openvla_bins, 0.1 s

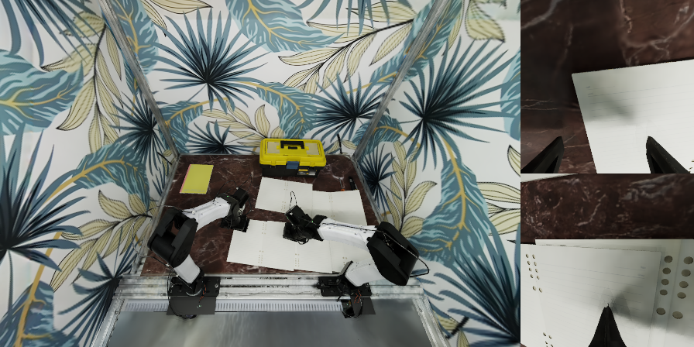R 125 288 903, -33 41 85, 92 33 20, 0. L -108 258 915, 8 61 79, 97 14 -20, 80. Camera 906, 1 -63 -78

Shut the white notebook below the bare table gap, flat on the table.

128 128 128 128 128 128 1 128 129 128 128 127 128 216
